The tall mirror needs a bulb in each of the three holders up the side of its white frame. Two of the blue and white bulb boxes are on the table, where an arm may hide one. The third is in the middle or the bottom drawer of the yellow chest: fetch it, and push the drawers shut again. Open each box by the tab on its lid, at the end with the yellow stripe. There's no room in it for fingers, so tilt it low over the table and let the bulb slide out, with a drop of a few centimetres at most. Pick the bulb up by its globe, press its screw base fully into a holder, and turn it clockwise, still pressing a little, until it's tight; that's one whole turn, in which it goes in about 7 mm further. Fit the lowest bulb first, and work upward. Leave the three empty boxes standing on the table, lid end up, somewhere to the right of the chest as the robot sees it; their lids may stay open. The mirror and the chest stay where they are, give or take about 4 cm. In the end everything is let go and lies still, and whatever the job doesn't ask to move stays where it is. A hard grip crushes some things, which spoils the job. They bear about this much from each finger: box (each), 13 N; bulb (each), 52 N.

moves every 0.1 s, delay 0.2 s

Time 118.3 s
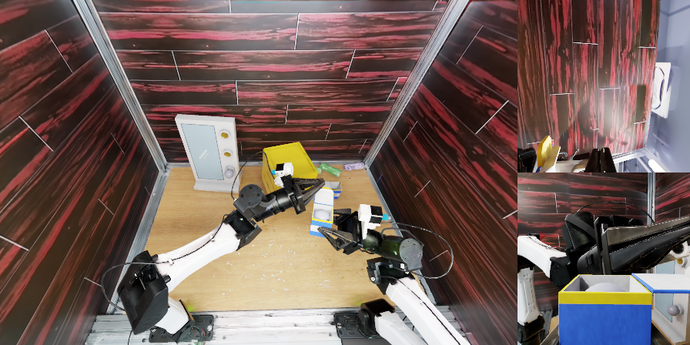C549 R540624319407475527527504596049 L539603334590466526465406499000

R508537505502489481500 L490519502506498511500
R508539503502488480500 L494526503507498512500
R508541501502487479500 L496529502508498513500
R509540502501488481500 L496529503507498512500
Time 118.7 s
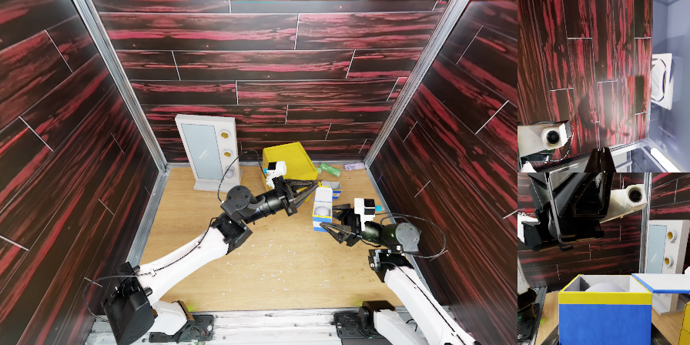C549 R545635327403494525525500597049 L534602331592469523471405489000

R510549503497488481500 L497530502508498512500
R513559503495488480500 L497531502509498512500
R514558501494488481500 L497530502508498511500
R517559499495487479500 L498533503508497512500
